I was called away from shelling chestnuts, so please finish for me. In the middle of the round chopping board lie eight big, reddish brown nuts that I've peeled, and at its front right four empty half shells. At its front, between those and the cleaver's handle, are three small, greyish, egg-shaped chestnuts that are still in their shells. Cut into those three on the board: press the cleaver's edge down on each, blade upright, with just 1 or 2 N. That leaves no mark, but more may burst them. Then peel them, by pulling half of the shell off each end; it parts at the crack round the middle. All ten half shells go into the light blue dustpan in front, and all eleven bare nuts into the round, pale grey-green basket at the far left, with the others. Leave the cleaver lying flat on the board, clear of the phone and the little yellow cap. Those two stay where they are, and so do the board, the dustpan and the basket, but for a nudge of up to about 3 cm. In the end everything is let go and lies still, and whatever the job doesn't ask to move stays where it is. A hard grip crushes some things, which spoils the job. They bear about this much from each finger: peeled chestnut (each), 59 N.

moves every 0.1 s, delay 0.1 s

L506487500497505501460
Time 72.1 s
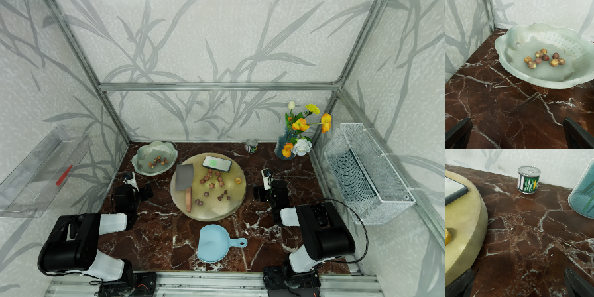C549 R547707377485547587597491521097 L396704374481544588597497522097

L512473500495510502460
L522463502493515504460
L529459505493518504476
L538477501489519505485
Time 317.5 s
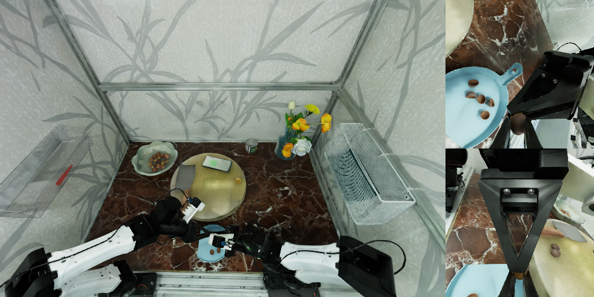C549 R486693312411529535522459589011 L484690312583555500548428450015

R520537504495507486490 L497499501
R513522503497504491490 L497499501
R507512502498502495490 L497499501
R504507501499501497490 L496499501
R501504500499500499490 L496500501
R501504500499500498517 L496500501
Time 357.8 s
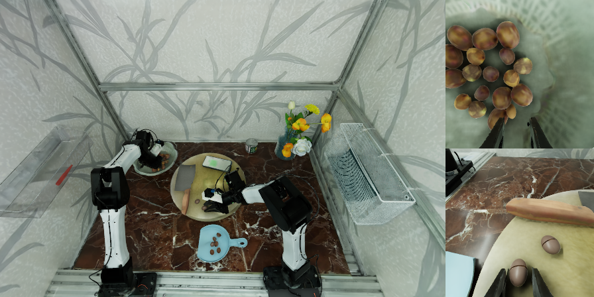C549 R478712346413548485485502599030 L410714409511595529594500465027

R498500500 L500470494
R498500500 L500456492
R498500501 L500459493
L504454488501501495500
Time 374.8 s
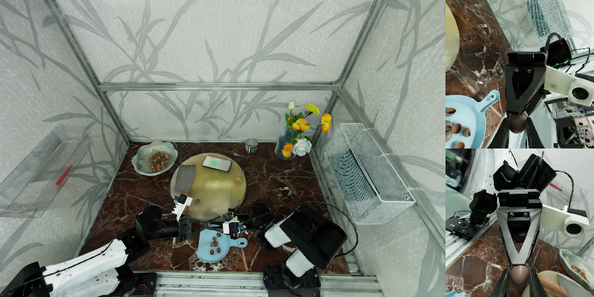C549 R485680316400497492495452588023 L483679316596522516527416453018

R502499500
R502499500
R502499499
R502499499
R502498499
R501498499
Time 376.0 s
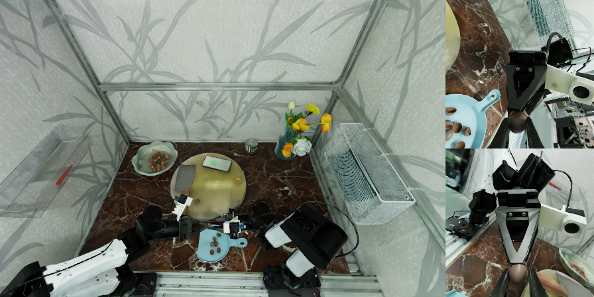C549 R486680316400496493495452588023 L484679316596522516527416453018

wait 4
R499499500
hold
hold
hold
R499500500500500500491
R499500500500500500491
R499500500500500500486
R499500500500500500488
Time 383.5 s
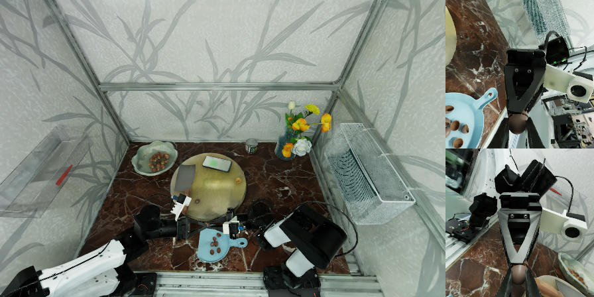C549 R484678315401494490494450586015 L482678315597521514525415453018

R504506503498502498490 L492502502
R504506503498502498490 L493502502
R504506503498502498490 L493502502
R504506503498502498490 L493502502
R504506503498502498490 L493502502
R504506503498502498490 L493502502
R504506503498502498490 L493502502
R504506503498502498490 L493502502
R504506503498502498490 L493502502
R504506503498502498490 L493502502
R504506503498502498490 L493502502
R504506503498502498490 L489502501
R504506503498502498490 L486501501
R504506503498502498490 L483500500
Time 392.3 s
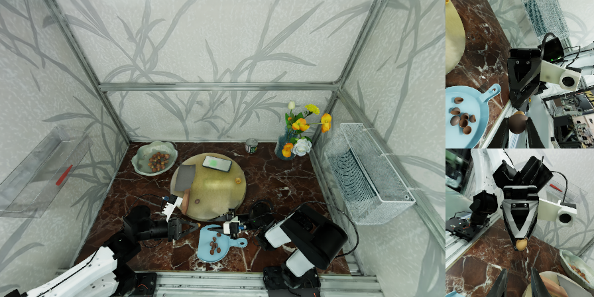C549 R485680315400496492495452587027 L475677315596522516526415454018

L514501501
L510497501
L510495502503499498490
L509495503503499499490
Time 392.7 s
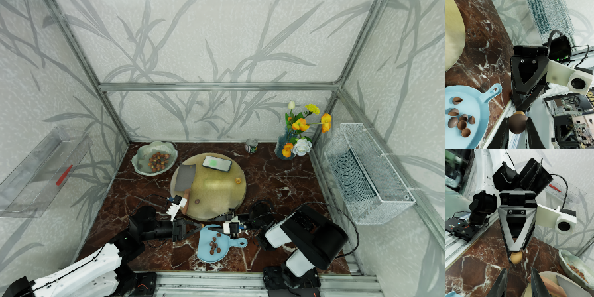C549 R485680315400496492495452587027 L479679315596523515527415455018

L510497502
L511496502
L512494502502500498490
L512493502503500498490
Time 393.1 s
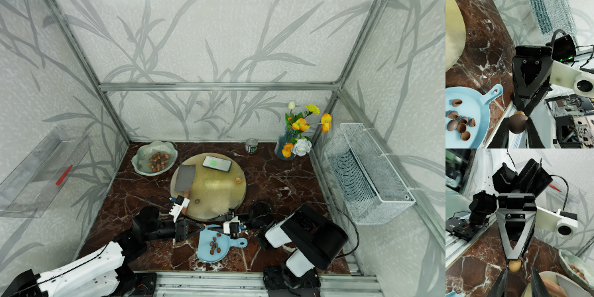C549 R485680315400496492495452587027 L481681315596525515529415455018

L509490503503500497490
L506488503503500497490
L505488503503500497490
L504489502503500497490
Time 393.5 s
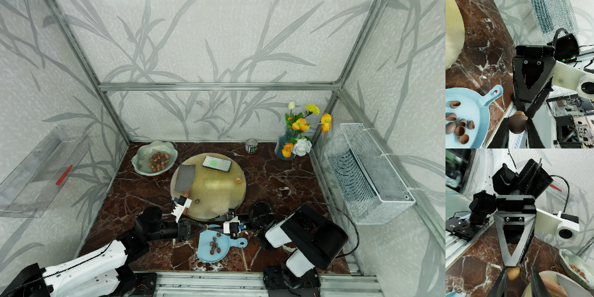C549 R485680315400496492495452588027 L482682315596524515528415455018

L504489502503500498490
L504490501502500498490
L504491501
L503492501
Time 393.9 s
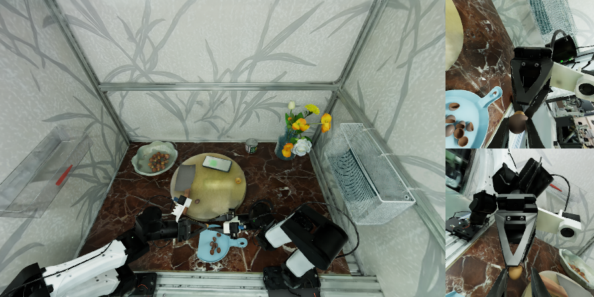C549 R485680315400496492495452588027 L483681315596523515528415454018

L502494501
L501498500
hold
hold
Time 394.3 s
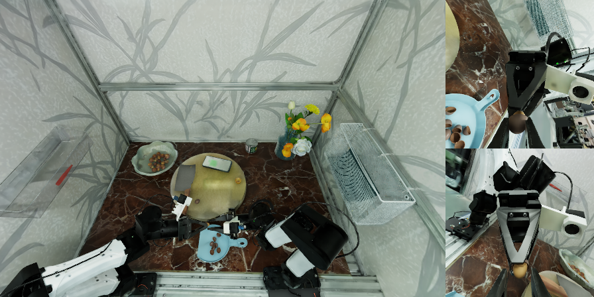C549 R485680315400496492495452587027 L483679316596522516527416453018

hold
hold
L501502501
L502503502
L501503501
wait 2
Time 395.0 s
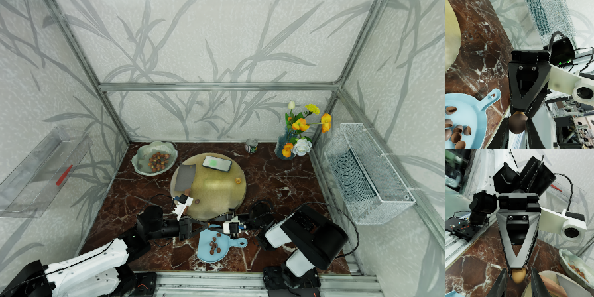C549 R485680315400496492495452587027 L484680316596523516527416454018

hold
hold
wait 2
R500500500500500500492
R500500500500500500492
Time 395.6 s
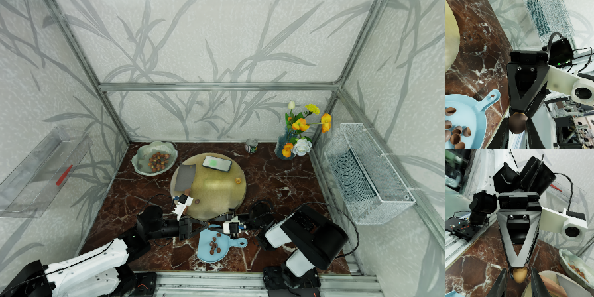C549 R485680315400496492495452587026 L484680316596522516527416454018

R500500500500500500485
R500500500500500500487
R500500500500500500489
R500501499500499500491
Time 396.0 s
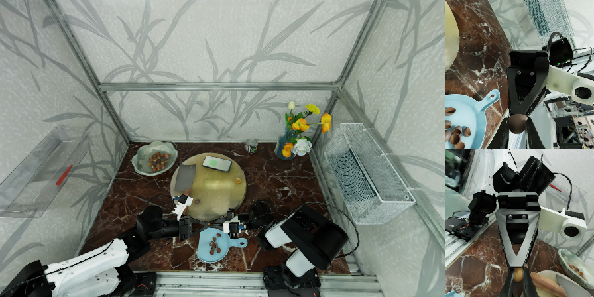C549 R485680316400496493495452587011 L484680316596522516527416453018

R500501499500499500495
R500501499500499500495
R500501499500500500495
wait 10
L497500500
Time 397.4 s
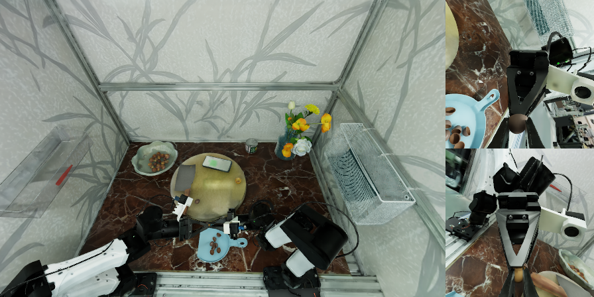C549 R486680315400496492495451587011 L484680316596522515526416453018

L494499499
L491499498
R500501502 L488499499
R501503504 L486500501
R502504506498502498490 L485500502
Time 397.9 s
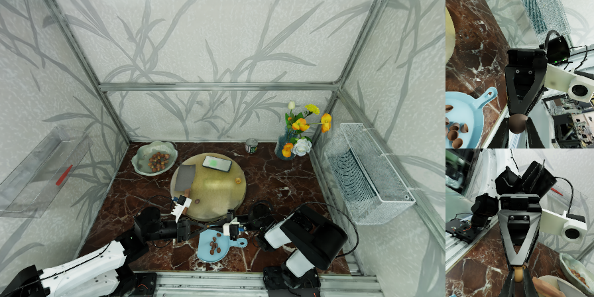C549 R485679314401494490494450586011 L482678314597521513525416452018

R504506507497503497490 L484502503
R505508507497503497490 L484503503500498502490
R502504504 L490503500
R499498501 L493506496498502503490
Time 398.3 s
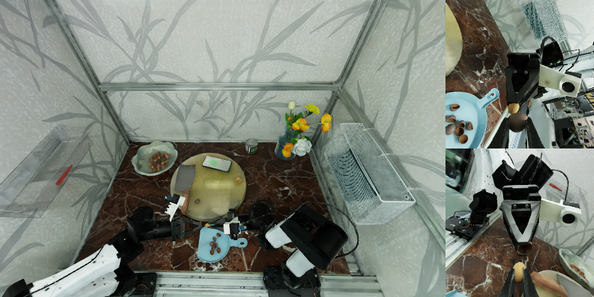C549 R486681315400497493495452588011 L478676315597519517525416452018

R499497500 L492507496498502503490
R499496500 L493506497498501502490
R499495500 L495505497
R499495500 L498506498498502502490
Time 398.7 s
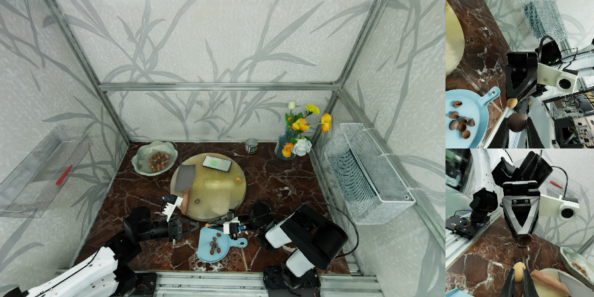C549 R486681315400498493495453588011 L476677315597520517525416452018

R499495500 L499505499498501502490
R499496500 L499505499
R499496500 L500504499
R499497500 L500503500
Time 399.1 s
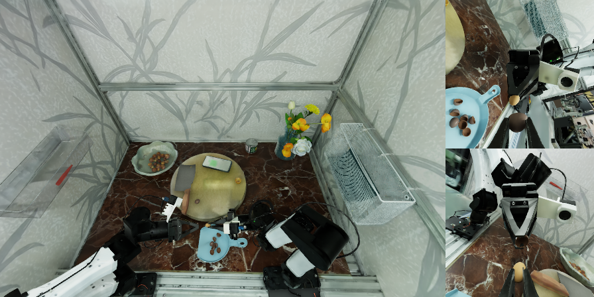C549 R486681315400497493495452588011 L476677314597520516526416453018

R499498500
hold
hold
L500498501
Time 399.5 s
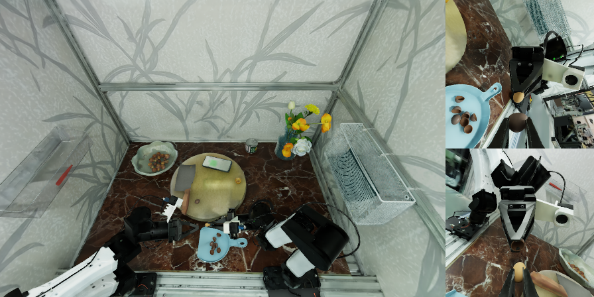C549 R486680316400497493495452588011 L475678314596522515527415454018

L500498501
L500498501
L501498500
L501498500
L501497500
L501498500
L501498500
L500511500500500505490
L500523501499500510490
L500536501498500515490
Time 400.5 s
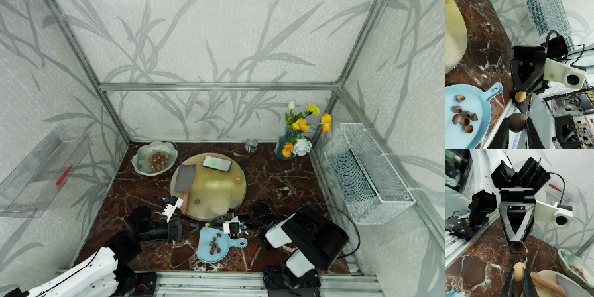C549 R486680316400496493495451587011 L475681314596525515529416454018

L500542500497500517490
L502542498498500518490
L503541498499500518490
L506540496499499518490
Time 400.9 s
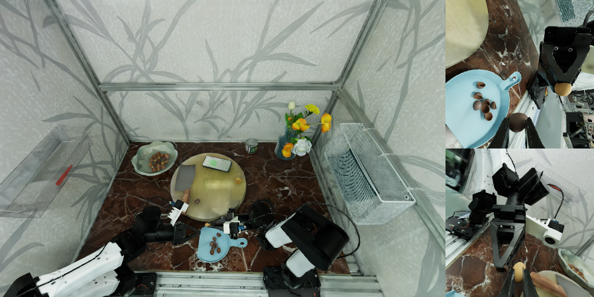C549 R486680316400496493495451587011 L476692313591540513541419457018

L508540497500499518490
L510538496500498518490
L512537497500498518490
L513533497501497517490
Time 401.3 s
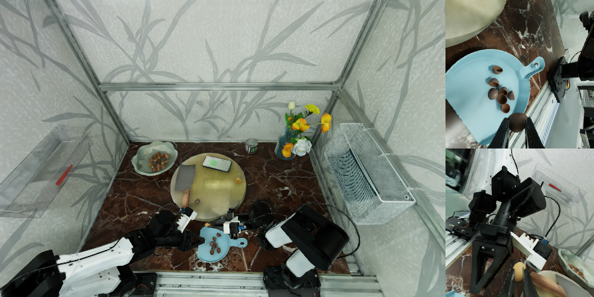C549 R486680316400496493495451587011 L479708309580559508557429459018

L514532498501496517490
L509520502501495511490
L504508506502495505490
L500500508502495501490
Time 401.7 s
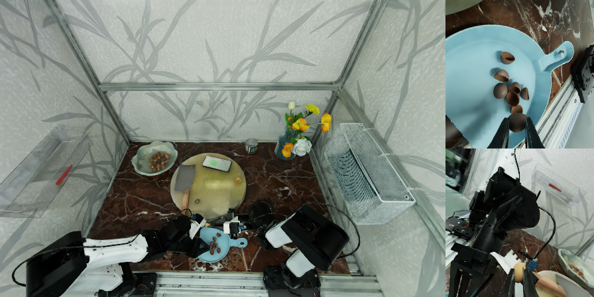C549 R486680316400496493495451587011 L482716307571570507566437458018

L501498506501497500490
L501498504
L501498503
L501499502500498500514
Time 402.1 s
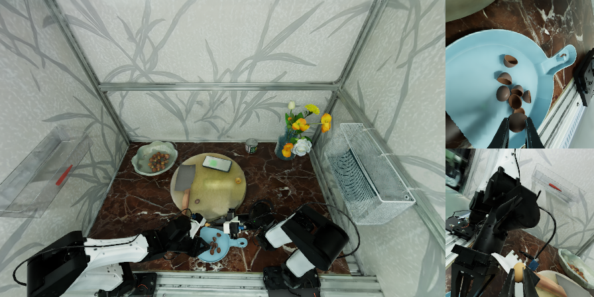C549 R486680316400496493495451587011 L482715308570570509567438459018

L500499501500498500510
L501499501500499500508
hold
hold
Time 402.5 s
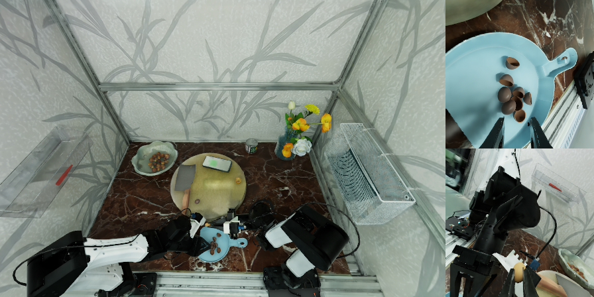C549 R486680316400496493495451587011 L482715309570570510568438460028

hold
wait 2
L496489503501500495500
L492478506502500490500
L488468508503501485500
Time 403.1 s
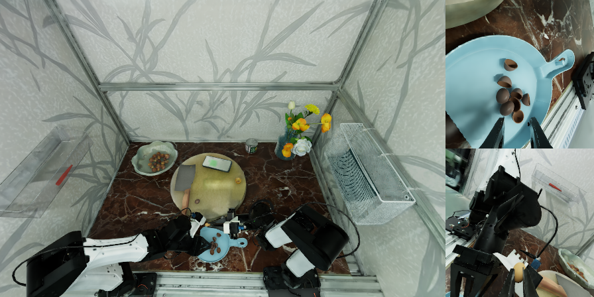C549 R486680316400496493495451587011 L482712310573567512566436460028

L485468506502502484500
L485472500501504485500
L488472497501505485500
L491470495501506485500
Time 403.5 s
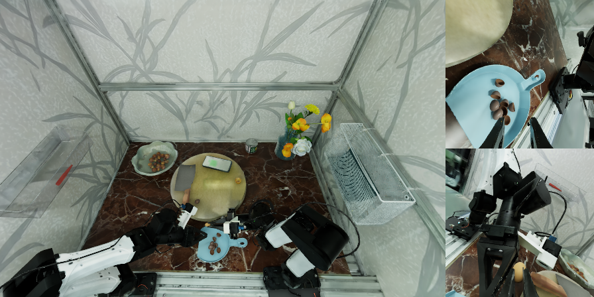C549 R486680316400496493495451587011 L479700315583554518556428459028

L493468494502506484500
L496468493501506484500
L499467492501505484500
L501467491501504483500
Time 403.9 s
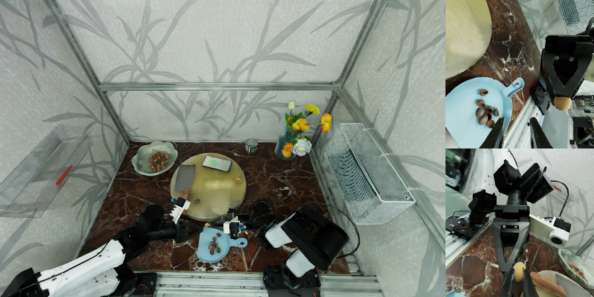C549 R486680316400496493495451587011 L477687316591536518540420455028

L501466492501504483500
L500478494500503487500
L500489495499502492500
L499499495499502497500
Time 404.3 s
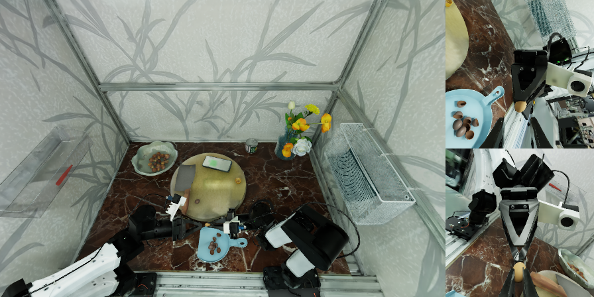C549 R486680316400496493495451587011 L478678316596524517529417453028

L499504495
L499505495
L499505495
L499504496
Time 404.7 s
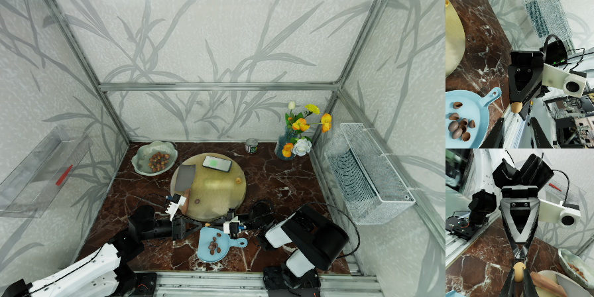C549 R486680316400496493495451587011 L478678315596522517528416453028

L499502497
hold
hold
hold
